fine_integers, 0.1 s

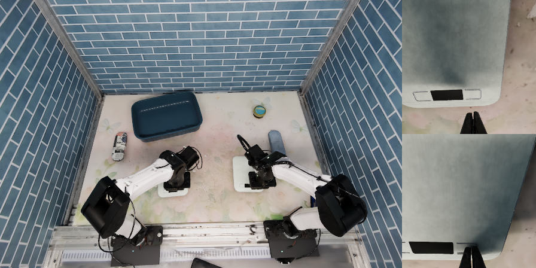R 178 -208 30, -2 -1 -100, -1 -100 1, 0. L 180 137 60, 0 1 -100, 0 -100 -1, 0. Camera -112 43 980, 51 -1 -86, -4 -100 -1
17784,-20818,3016,31301,-156,-287,0,18014,13692,6020,-31338,-39,57,0

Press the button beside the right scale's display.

18171,-20533,3994,31471,-12,167,0,18017,13693,6021,-31333,-32,56,0
